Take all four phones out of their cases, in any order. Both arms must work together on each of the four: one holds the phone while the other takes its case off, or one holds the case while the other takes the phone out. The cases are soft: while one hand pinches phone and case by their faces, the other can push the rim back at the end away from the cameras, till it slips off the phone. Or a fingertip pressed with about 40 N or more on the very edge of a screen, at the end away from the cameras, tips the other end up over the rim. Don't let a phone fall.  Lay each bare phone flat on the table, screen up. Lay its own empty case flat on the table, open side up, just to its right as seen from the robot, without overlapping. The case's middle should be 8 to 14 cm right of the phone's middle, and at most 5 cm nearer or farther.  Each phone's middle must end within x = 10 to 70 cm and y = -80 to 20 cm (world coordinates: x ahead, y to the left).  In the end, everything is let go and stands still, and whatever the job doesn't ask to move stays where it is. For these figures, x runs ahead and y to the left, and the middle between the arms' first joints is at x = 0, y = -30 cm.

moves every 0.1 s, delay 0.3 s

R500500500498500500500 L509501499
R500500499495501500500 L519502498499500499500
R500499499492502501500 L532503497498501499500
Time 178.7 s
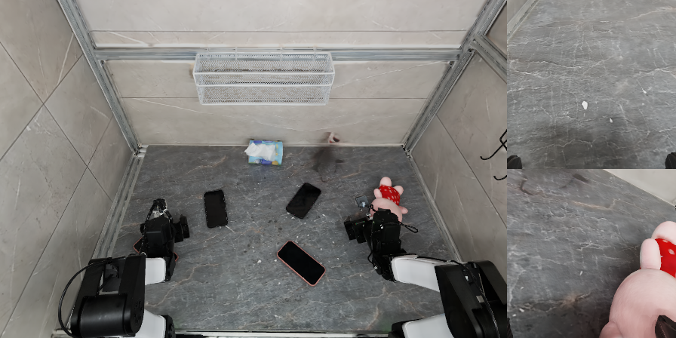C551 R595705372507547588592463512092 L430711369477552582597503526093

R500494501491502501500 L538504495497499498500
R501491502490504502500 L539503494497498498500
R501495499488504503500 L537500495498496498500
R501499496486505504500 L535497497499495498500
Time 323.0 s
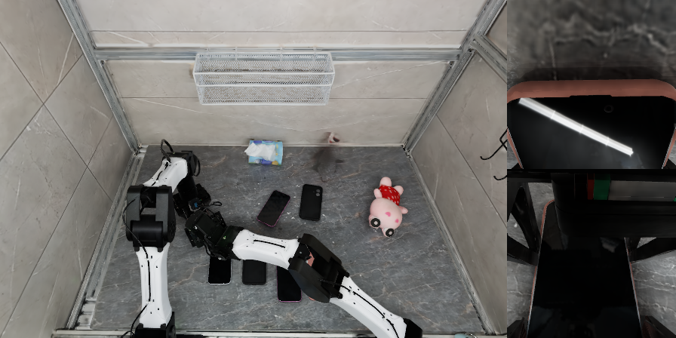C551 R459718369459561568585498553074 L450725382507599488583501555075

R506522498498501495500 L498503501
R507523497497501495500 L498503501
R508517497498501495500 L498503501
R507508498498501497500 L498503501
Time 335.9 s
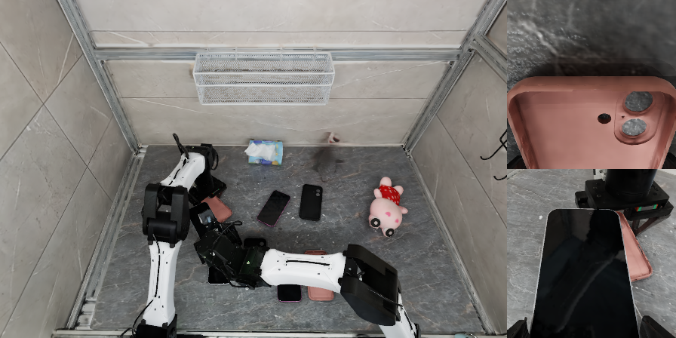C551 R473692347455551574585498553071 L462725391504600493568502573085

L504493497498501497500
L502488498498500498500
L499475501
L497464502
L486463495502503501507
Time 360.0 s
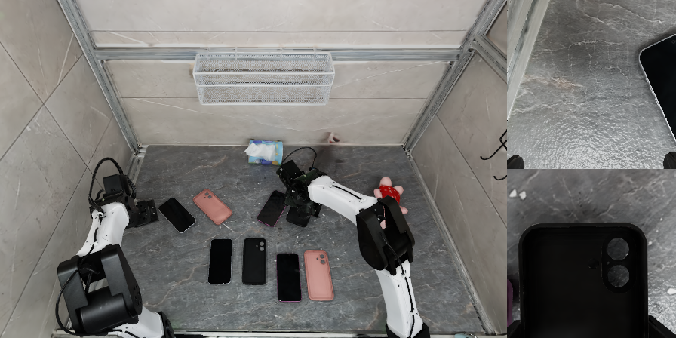C551 R548716386520591537590498457074 L411703363484592535592500540091

R497506500502502500490
R497500502503502500490
R498499501
hold
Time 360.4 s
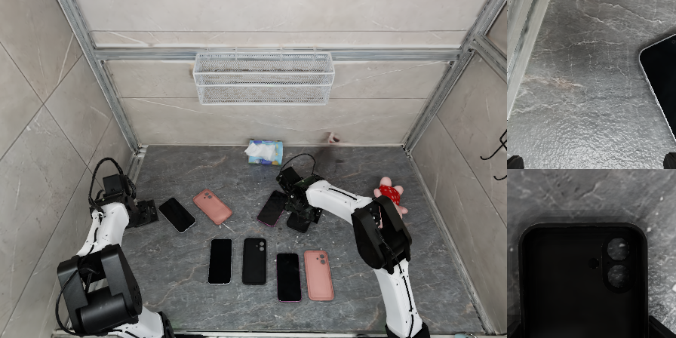C551 R549721384522591534588497453075 L411703363484592535592500540091

hold
R499498501502502500514
R499497501502502500514
R499495501502502500511
R499492501
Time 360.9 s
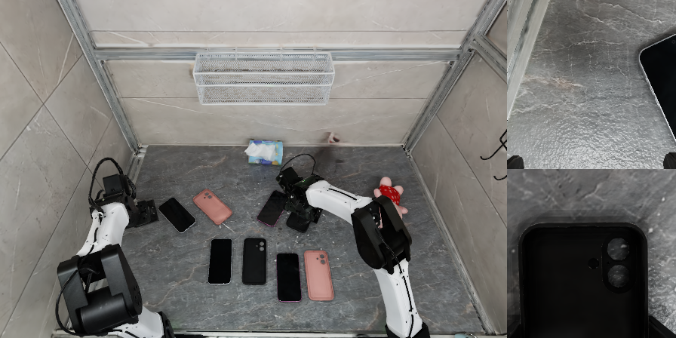C551 R549721384522591535588497453075 L411703363484592535592500540091

R500481502501501500505
R500470502501500499505
R505458501501498500500
R510449501503496501500
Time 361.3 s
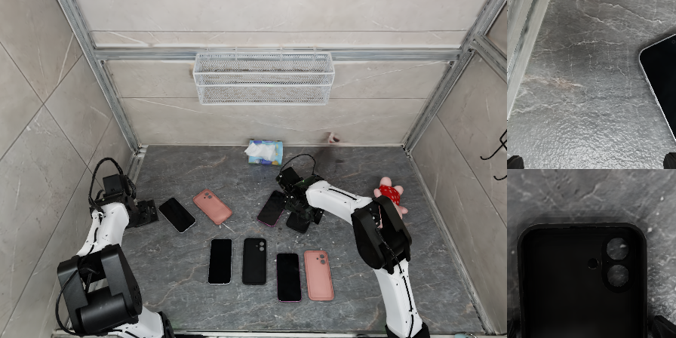C551 R549721384522591535588498452087 L411703363484592535592500540091

R523451494503492501500
R532451490504488502500
R538457488504486502500
R536463491505484503500
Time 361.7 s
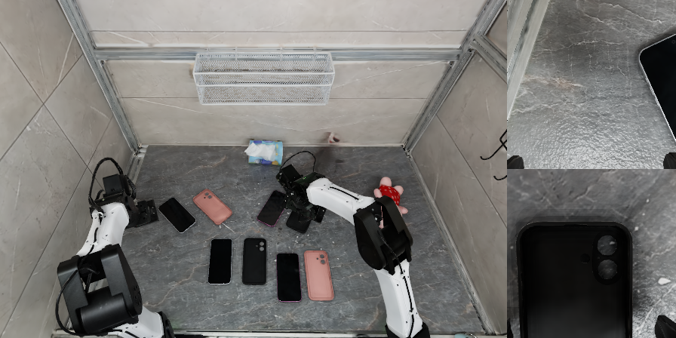C551 R550717383523592533588495454091 L411703363484592535592500540091

R530468494505482503500
R525471495505482503500
R520472498506483503500
R510475503506487503500
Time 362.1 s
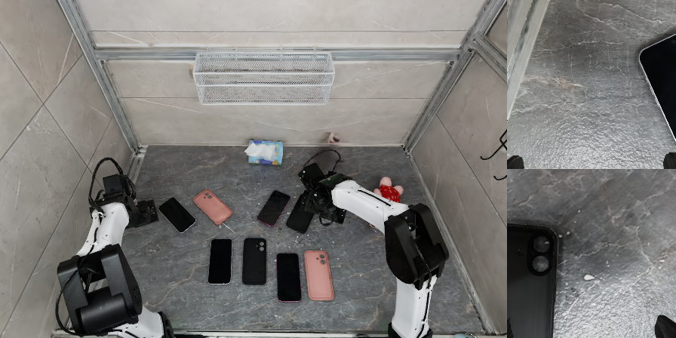C551 R563710377520592533592494461091 L411703363484592535592500540091

R506476503506489503500
R505477504506490504500
R508478501506491503500
R509476502507493503500
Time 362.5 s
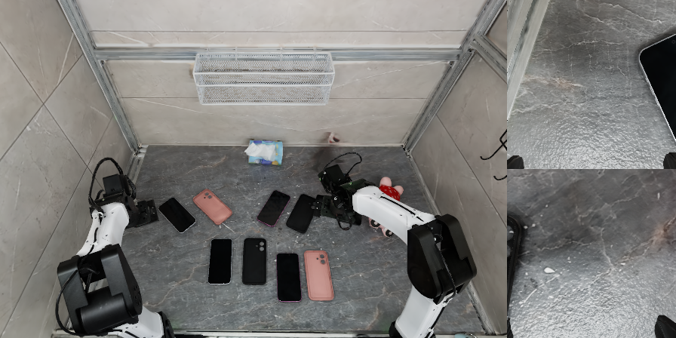C551 R572707373515593534596494474091 L411703363484592535592500540091

R506476504507493503500
R504477504507494503500
R504478504506494503500
R504479504506495503500
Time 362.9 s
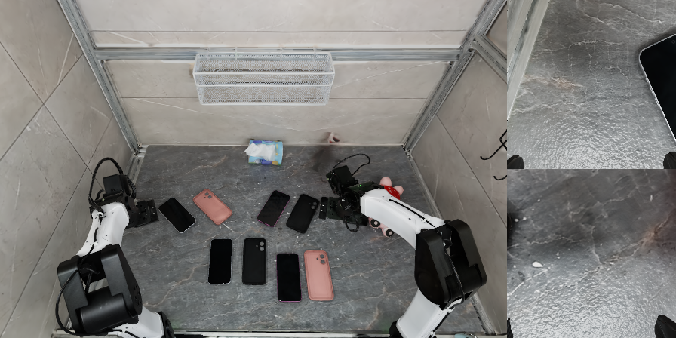C551 R576706371512593535598495480091 L411703363484592535592500540091

R502479505506495503500
R502480505506496503500
R500480505507496503500
R499480506507497503500
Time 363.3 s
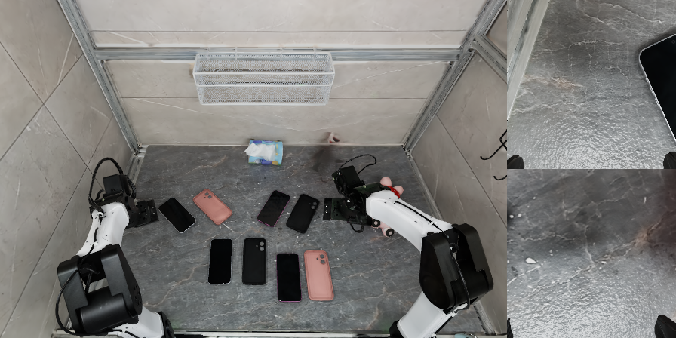C551 R578706371510593535598495483091 L411703363484592535592500540091

R498480507507498503500
R497480508507498503500
R498480508507499503500
R498480507507499503500
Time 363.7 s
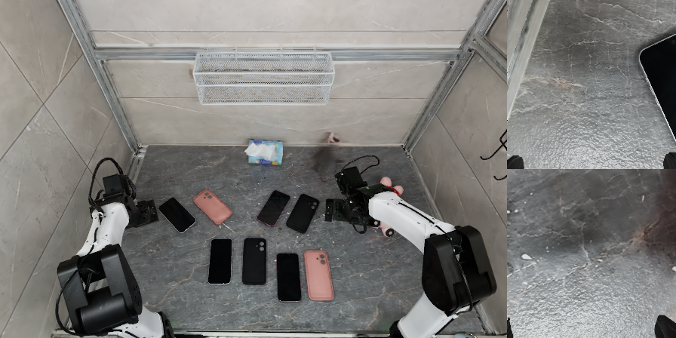C551 R579706370509593535599496485091 L411703363484592535592500540091

R498482507506499502500
R498487505504499501500
R499494504
R499497503
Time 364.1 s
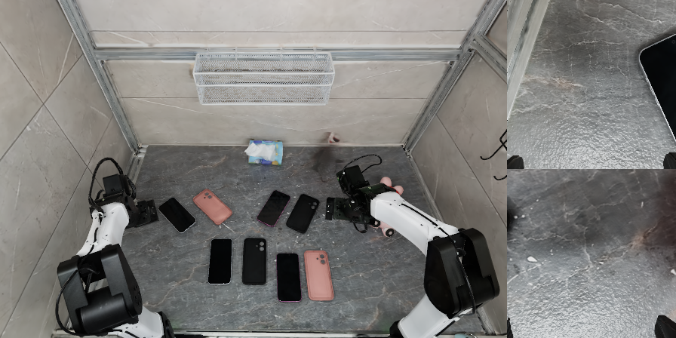C551 R578704371508592537599497486091 L411703363484592535592500540091

R499497503
R499497503
R499498502
hold
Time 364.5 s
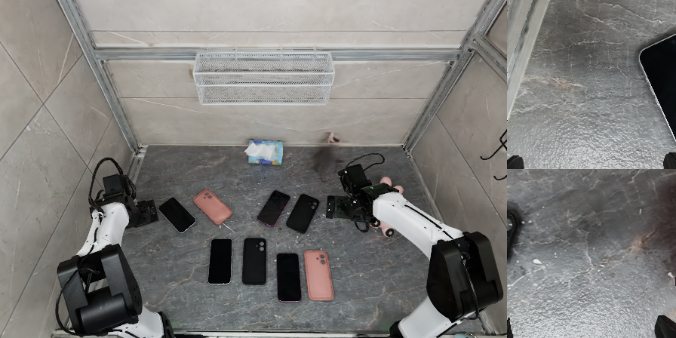C551 R578701371507591540599498487091 L411703363484592535592500540091

hold
R500502499
R500502499
R500502499
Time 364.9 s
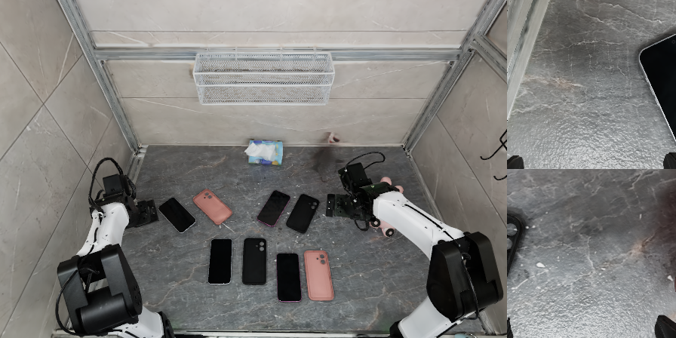C551 R578700372507591541599499487091 L411703363484592535592500540091

R500502499
R500502499
R500502499
R500502499
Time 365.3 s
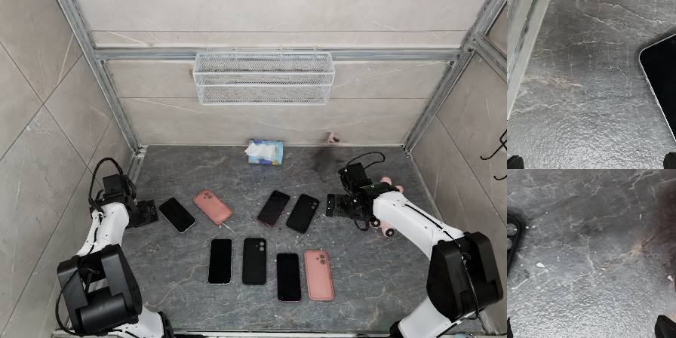C551 R578700372507591541599499487091 L411703363484592535592500540091

R501502499
R501502499
R501502499
R500502499
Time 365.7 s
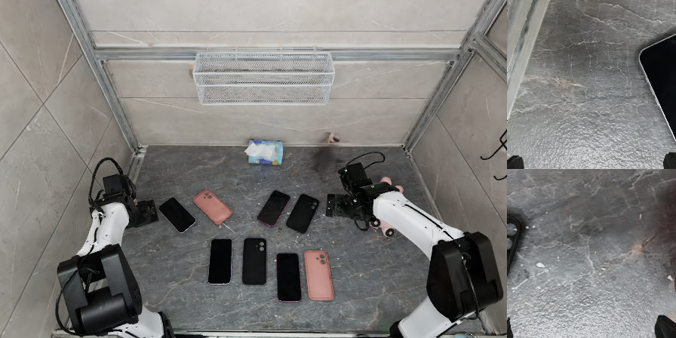C551 R578700372507591541599499487091 L411703363484592535592500540091

R500502499
R501502499
R501502499
hold
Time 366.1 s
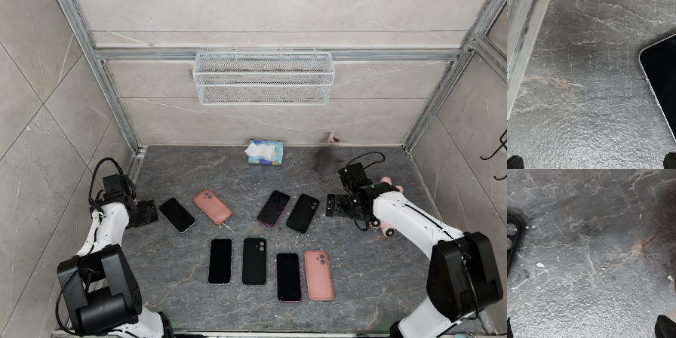C551 R578700372507591541599499487091 L411703363484592535592500540091

done
